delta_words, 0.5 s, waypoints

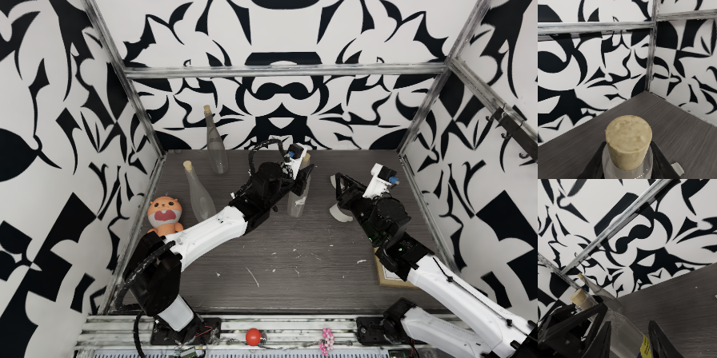R 204 557 452, -30 1 95, 75 62 23, 31. L 105 567 513, 65 10 75, 75 0 -66, 31. Camera 887, -1 78 63, 100 1 0

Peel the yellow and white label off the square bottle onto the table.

R left 100 down 30 tipnear 1 cw 10 tipright 1 open 1 L left 58 up 92 away 38 tipaway 3 ccw 9 tipright 2 close 31
